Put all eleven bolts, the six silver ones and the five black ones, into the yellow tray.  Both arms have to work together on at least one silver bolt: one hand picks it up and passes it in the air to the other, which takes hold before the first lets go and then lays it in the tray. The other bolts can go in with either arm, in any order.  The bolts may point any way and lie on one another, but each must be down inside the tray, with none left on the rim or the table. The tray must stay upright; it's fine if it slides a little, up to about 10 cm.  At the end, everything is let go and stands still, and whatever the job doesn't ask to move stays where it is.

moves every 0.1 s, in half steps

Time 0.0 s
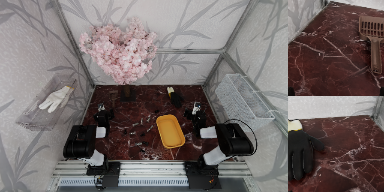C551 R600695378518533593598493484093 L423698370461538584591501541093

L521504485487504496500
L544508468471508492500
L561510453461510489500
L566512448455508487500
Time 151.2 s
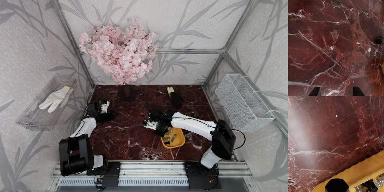C551 R528696329489599510526494596011 L449692359550564558582443493034

R560480546500486504490
R550480540503488505490
R547484539503486505490
R545492540504484507490
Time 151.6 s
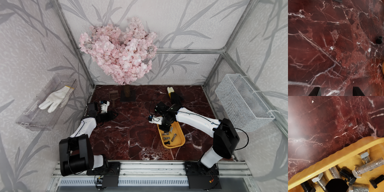C551 R536695338489599510524493597011 L449692359550564558582443493034

R552496549504484507490
R544496542504488507490
R534508543504486507490
R526524545504484507490
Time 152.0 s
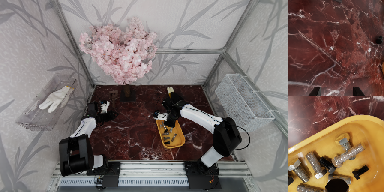C551 R545696345488599510522493597011 L449692359550564558582443493034

R527540552504484507490
R522540543501488506490
R508544534503488505490
R495540525504488507490
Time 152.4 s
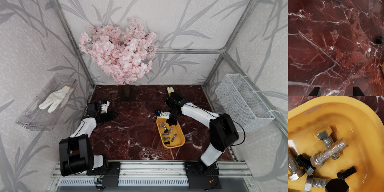C551 R551703352488599510519492598011 L449692359550564558582443493034

R490542521504488507490
R491540518502490508490
R494532519504494507490
R495526516504496507490
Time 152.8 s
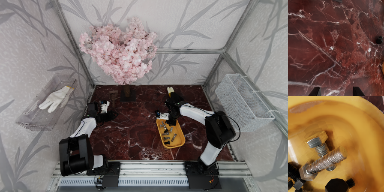C551 R550709353488599510516492598011 L449692359550564558582443493034

R493520513504496507490
R494518510501496506490
R495518507501496506490
R494520505499496507490
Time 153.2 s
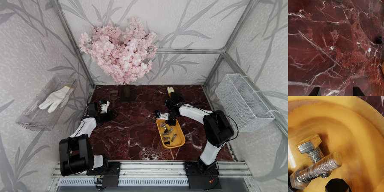C551 R550712355487598511515491598011 L449692359550564558582443493034

R494520501498498505490
R494516501
R496510500
R495504498
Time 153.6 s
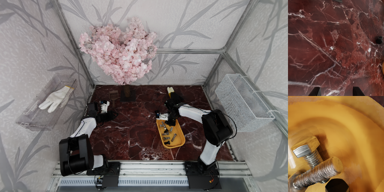C551 R550713355487598511514491599011 L449692359550564558582443493034

R495504498
R496504497
R496504497
R496502497
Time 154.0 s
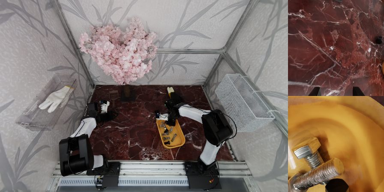C551 R550714355486598511514491599011 L449692359550564558582443493034

hold
hold
hold
hold
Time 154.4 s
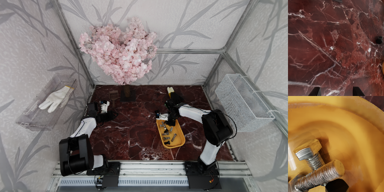C551 R549714355484598510514492599011 L449692359550564558582443493034

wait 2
R501464497502496499514
R502428495502490499512
R498388496504476500510
R494352501508462503500
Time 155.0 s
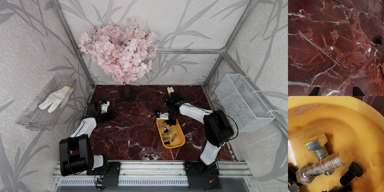C551 R549707355484598509508492599022 L449692359550564558582443493034

R483366524510456502500
R477400539504454500500
R480442535500460496500
R480490540495462494500
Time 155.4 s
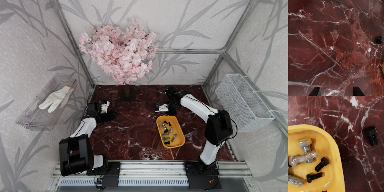C551 R544691364480597512488485598022 L449692359550564558582443493034

R482516543494460492500
R479520551497462495500
R475520560501462497522
R474518558502462499522
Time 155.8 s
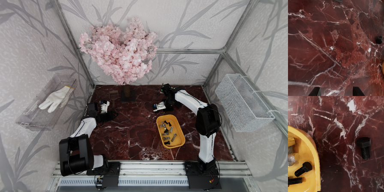C551 R541697373481598507470488595037 L449692359550564558582443493034

R473518557503464501513
R482512539502472499500
R490514523500476500500
R492512515500478500500
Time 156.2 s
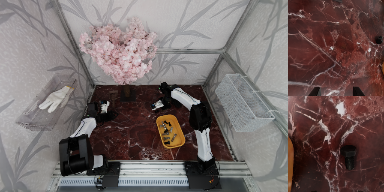C551 R538701380480598505457486589043 L449692359550564558582443493034

R490514516502480499500
R492516515502484499500
R491514514500486500500
R490508516502488499500
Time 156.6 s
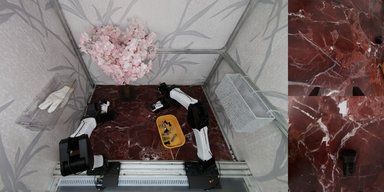C551 R537705382480598503450487586043 L449692359550564558582443493034

R491504518503490501500
R492504515503490501500
R493506513500490500500
R493502513500492500500
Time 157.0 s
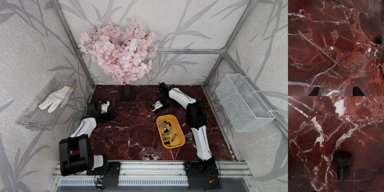C551 R536707384480598503447486584043 L449692359550564558582443493034

R495498507
R500496500
R501492497
R501492497
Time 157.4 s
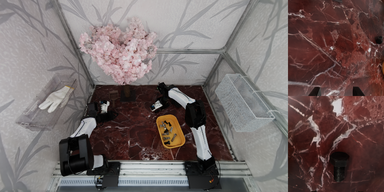C551 R536707385480598503445486582043 L449692359550564558582443493034

R499492498
R499494498
hold
hold
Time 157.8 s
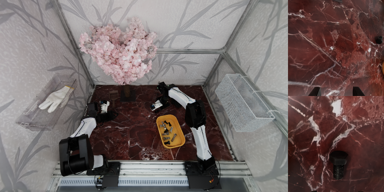C551 R536706385480598503445486582043 L449692359550564558582443493034

hold
hold
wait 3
R497520504
R498536505503502501500
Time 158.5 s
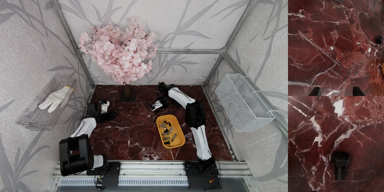C551 R536707385480598503445486582043 L449692359550564558582443493034

R498542505
R497548504
R496542505
R493538504
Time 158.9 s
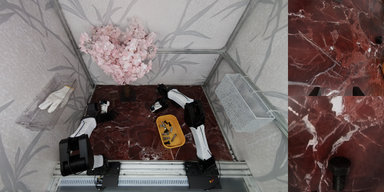C551 R535712386479598503445486582043 L449692359550564558582443493034

R496534500
R496532500
R497530499
R497528499
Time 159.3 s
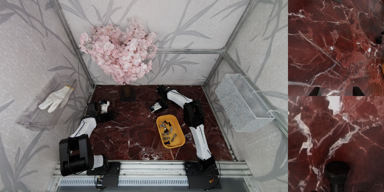C551 R535715386479598504445485582043 L449692359550564558582443493034

R496528497
R496524497
R496520497
R498514496
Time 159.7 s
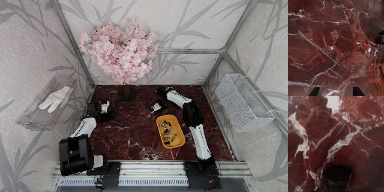C551 R535717387479598504445485582043 L449692359550564558582443493034

R498512496
R496508497
R496508497
R498508496
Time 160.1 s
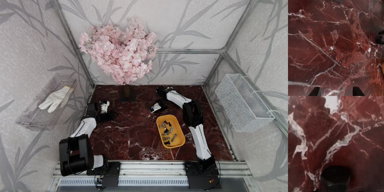C551 R534718387479598504446485583043 L449692359550564558582443493034

R499508494
R499508494
R501504497
hold
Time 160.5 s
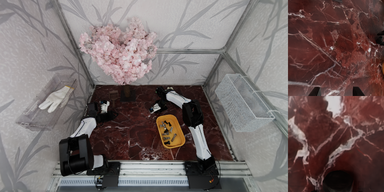C551 R534719386479598504446485583043 L449692359550564558582443493034

R503500501500500500486
R503500501500500500486
R503500501500500500492
hold
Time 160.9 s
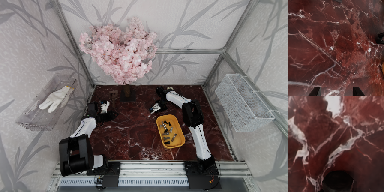C551 R534719386479598504446485583031 L449692359550564558582443493034

hold
hold
R503500501499500498470
R500500500499500498470
R500500500499500498486
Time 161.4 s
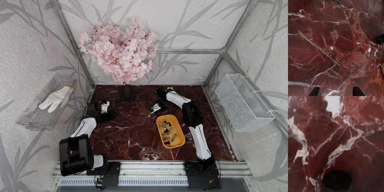C551 R534719386479598504446485583015 L449692359550564558582443493034

R503500501499500498485
R503500501499500498485
hold
hold
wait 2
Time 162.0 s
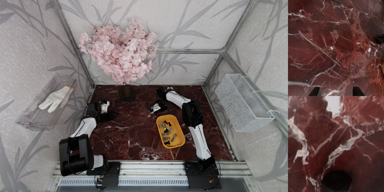C551 R534719386479598503446486583015 L449692359550564558582443493034

R502464499501504502490
R502426499501506502490
R502384490502516508490
R502348486506526515490
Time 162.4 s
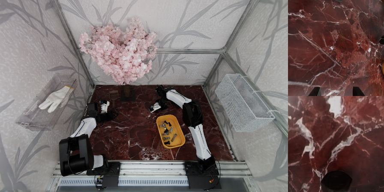C551 R535714385481598501449489585015 L449692359550564558582443493034

R511342452507534519490
R506364459510528520490
R511376438509530522490
R510416436507528523490
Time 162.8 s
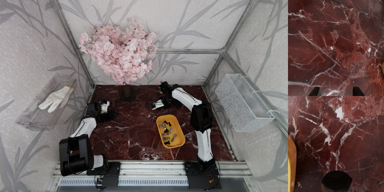C551 R538698377478597506461486591015 L449692359550564558582443493034

R516446418505530522490
R513452419508528525490
R505458432514528527490
R502464438516528528490
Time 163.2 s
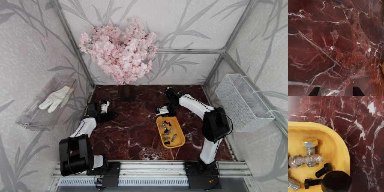C551 R545697361476597506475488596015 L449692359550564558582443493034

R500474439516528528490
R491474464515520526490
R489478465515518526490
R490484463518520527490
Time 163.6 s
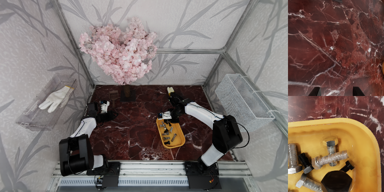C551 R548698351472596510487486598015 L449692359550564558582443493034

R500494439515522526490
R492482459514516522490
R489484470517518525490
R489496470517520525490
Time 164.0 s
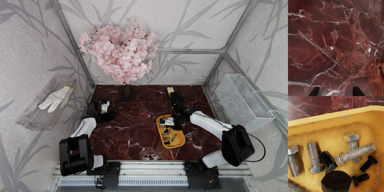C551 R551701341470594514497484599015 L449692359550564558582443493034

R499510449515522524490
R494500462514518522490
R486498489516516523490
R482502505518514522490
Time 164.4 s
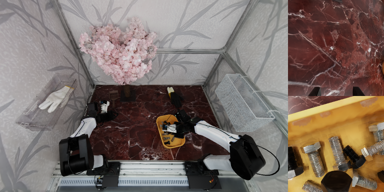C551 R553707332468593517507484599015 L449692359550564558582443493034

R484510504515512520490
R484506504516510519490
R480496510516508519490
R480492513518508518490
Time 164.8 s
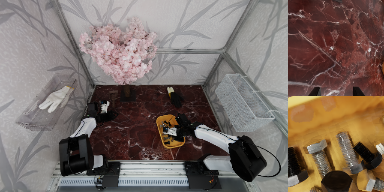C551 R554712329467593518512485598015 L449692359550564558582443493034

R480490515518506518490
R482488514517504516490
R483488515516504514490
R482488518516502514490
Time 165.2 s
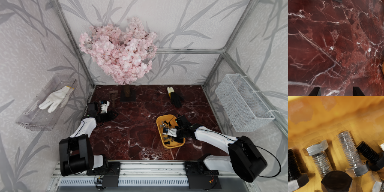C551 R554714329466592520515485598015 L449692359550564558582443493034

R482490518515500512490
R484488517515500512490
R483486515514500511490
R485486514513500511490
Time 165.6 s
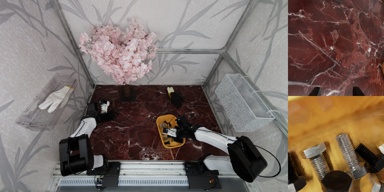C551 R554714329465591521515483597016 L449692359550564558582443493034

R485484514512500510490
R487484514512500510490
R486486512512500510490
R488486511511500508490
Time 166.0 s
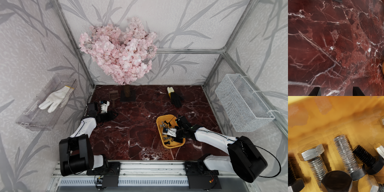C551 R553714330464591523516482597016 L449692359550564558582443493034

R488486508508500507490
R491486509507500505490
R496492505
hold
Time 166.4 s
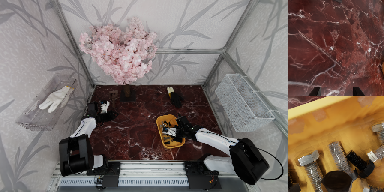C551 R552712332461588527516478596016 L449692359550564558582443493034

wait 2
R501502497
hold
R499462498498498501514
R499422498498498501512
R505378506500500500510
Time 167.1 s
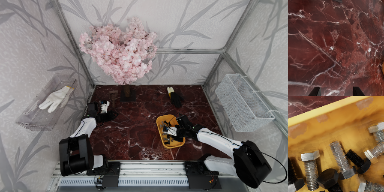C551 R552706332460588528516477596026 L449692359550564558582443493034

R512356514
R539398518493498495500
R564448523486498491500
R574484525482496491500
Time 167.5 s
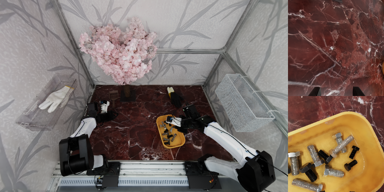C551 R556688339460586532520474594026 L449692359550564558582443493034

R554498513485492492500
R537494515489488497534
R528492515495488498534
R526492520496490500519
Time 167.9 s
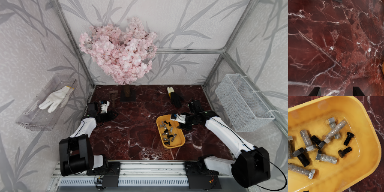C551 R563687343461588528519477596059 L449692359550564558582443493034

R527494522496494500500
R522492516496492500500
R516492514496494500500
R514494511496494500500
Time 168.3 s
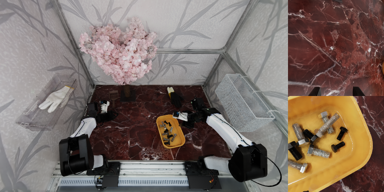C551 R567687346461588528518478596059 L449692359550564558582443493034

R513494511496494500500
R514496511
R515494512
R511496508
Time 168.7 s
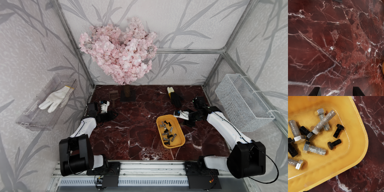C551 R569687348461588527517478596059 L449692359550564558582443493034

R506496504
hold
hold
hold
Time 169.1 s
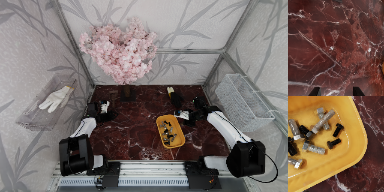C551 R569686348461588527516478596059 L449692359550564558582443493034

hold
hold
hold
hold
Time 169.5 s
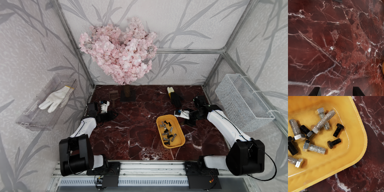C551 R569686348460588525515479597059 L449692359550564558582443493034

hold
hold
hold
hold
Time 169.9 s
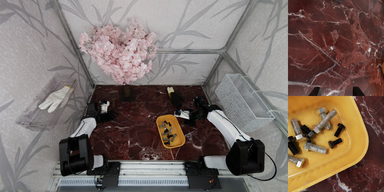C551 R569686348460588525515480597059 L449692359550564558582443493034

hold
hold
hold
hold
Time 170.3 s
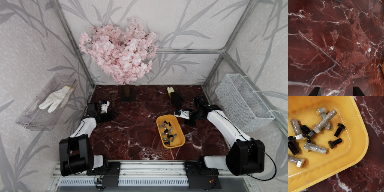C551 R569686348460588525515480597059 L449692359550564558582443493034

hold
hold
hold
hold
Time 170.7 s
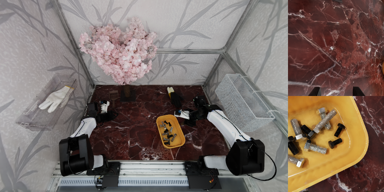C551 R569686348460588525515480597059 L449692359550564558582443493034

hold
hold
hold
hold
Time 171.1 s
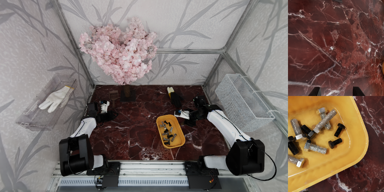C551 R569686348460588525515480597059 L449692359550564558582443493034

done
